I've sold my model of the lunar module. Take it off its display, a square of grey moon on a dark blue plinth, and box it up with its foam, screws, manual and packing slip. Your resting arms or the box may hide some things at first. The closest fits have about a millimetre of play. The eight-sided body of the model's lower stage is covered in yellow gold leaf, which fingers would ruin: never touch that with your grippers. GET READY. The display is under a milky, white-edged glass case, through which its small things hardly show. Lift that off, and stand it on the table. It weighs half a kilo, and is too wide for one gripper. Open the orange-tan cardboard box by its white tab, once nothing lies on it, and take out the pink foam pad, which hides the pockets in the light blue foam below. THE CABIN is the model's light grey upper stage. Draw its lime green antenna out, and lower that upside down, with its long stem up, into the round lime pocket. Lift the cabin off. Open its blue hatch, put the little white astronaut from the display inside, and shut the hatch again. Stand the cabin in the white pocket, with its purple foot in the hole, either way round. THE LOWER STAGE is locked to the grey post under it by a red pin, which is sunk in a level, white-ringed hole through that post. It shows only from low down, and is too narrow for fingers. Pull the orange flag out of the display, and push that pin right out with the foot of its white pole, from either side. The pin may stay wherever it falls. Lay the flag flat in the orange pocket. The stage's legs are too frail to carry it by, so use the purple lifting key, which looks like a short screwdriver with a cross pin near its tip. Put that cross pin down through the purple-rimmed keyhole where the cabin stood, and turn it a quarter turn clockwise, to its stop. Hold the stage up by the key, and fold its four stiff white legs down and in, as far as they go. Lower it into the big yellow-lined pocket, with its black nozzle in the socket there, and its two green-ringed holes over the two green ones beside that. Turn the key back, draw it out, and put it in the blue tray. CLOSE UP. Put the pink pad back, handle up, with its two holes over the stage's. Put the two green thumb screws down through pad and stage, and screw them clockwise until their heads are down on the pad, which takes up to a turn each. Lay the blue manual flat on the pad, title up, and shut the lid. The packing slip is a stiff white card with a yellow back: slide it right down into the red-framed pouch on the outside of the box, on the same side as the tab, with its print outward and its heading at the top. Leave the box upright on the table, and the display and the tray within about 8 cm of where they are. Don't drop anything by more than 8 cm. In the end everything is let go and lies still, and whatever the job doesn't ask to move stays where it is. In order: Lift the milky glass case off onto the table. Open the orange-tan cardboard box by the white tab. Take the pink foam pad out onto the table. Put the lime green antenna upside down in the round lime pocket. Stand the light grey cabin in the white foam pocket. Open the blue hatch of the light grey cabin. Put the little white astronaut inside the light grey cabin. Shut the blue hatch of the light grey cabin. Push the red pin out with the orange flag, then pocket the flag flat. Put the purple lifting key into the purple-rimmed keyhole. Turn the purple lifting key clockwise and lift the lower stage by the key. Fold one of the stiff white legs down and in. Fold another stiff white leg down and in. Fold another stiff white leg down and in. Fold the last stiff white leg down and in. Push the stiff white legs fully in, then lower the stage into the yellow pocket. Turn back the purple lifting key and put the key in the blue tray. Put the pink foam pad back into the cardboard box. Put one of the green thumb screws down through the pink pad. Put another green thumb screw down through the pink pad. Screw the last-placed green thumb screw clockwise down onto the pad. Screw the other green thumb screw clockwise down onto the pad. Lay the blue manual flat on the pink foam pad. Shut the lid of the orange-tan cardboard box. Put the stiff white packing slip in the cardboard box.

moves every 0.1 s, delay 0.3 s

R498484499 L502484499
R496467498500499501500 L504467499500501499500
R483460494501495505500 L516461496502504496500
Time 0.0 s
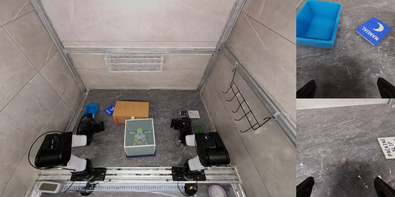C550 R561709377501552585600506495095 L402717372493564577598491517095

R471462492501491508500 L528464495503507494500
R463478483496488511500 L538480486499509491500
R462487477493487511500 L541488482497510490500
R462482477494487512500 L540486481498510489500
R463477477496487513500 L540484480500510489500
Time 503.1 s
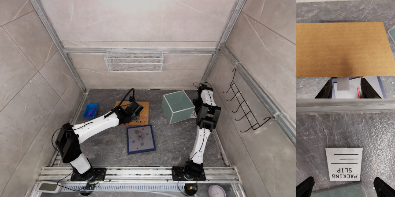C550 R605712401509600501497501400094 L477681374502580560600499498042

L498510487487502500494
L499509491492501499494
L500509496495500499494
L501512497496500499494
L500516497496500499494
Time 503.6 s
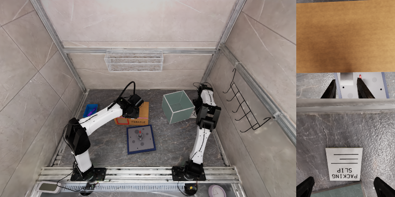C550 R605712401509600501497501400094 L475684372500592539600501497031

L501518497496500499494
L502517498497500498494
L504515499498500497494
L504516499498500497494
L504515499498500497494
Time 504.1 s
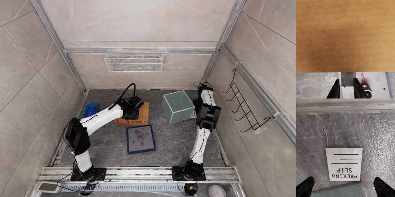C550 R605712401509600501497501400094 L475687370498593537600503497020

L503515498498500497495
L503511498498500497495
L503508498497500497500
L502508497497500498500
L501508496496500499500
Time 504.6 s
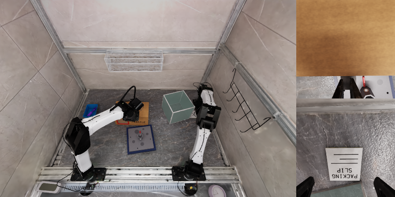C550 R605712401509600501497501400094 L475692370499593537600502497008

L501508496496500499500
L501508496496500499500
L501508496496500499500
L500507496497500499500
L500507497497500499500
R497508500 L500500497497500499500
R494516500 L500492496496500500500
R492522500499499501500 L500486496497500500500
R491523499 L500481498
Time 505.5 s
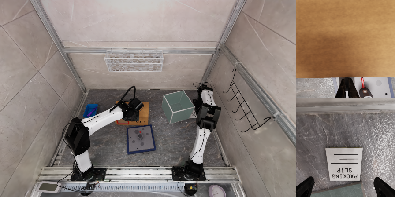C550 R605712401509600501497501400094 L475692371500592538600501497005

R493519501 L500478501
R494519499 L501481503
R496518498 L500486503
R496517497 L500490503
R496516498 L501490504
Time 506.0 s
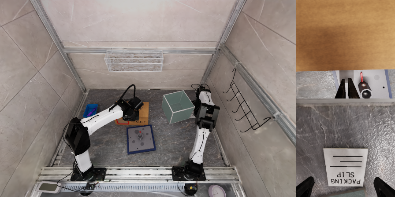C550 R603718401509600502498502400094 L475689369501594534600500497005

R496516497 L501490505
R496516497 L502489505
R496513496 L501490505
R497510497 L501493504
R496508497 L499498502
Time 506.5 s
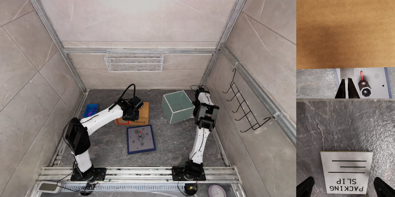C550 R603722402509600502498502400094 L475688369500594534600501497005

R496507496 L498500501
R496507496
R496507496
R496506496
R497504497
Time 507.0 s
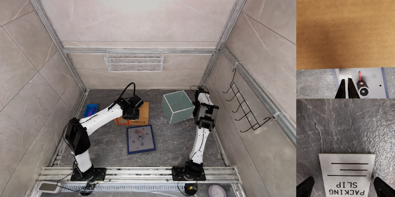C550 R603723402509600502498502400094 L476686370501594535600500497005

R498502498
R499501499
R499501499
R499501499500499500495
R499502499500499500495
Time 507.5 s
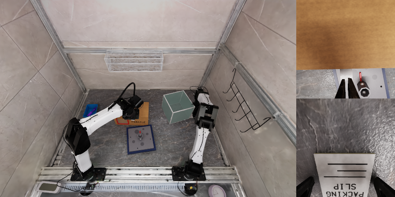C550 R603724401509600501498501400094 L476686370501593536600500497005

R499501499500499500493
R499501499500499501493
R499501499500499501493
R499501499500499500493
R499501499500500500493
R499501499500500500493
